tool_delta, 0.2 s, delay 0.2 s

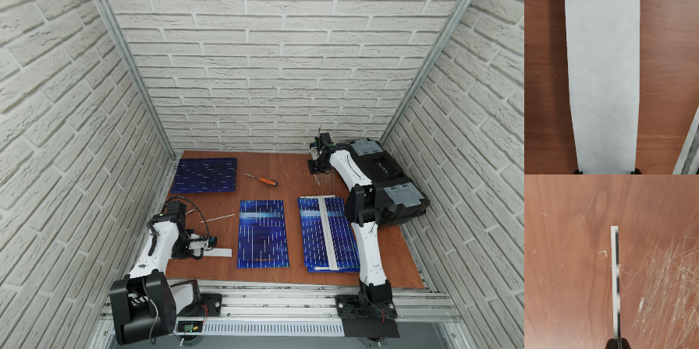R 260 787 680, -8 93 37, 98 0 21, 2. L -274 806 287, -1 100 0, 8 0 -100, 29. Camera 878, 0 77 64, 100 0 0

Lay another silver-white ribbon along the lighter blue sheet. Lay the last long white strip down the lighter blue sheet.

R491468480499500506498 L590470492498500444496
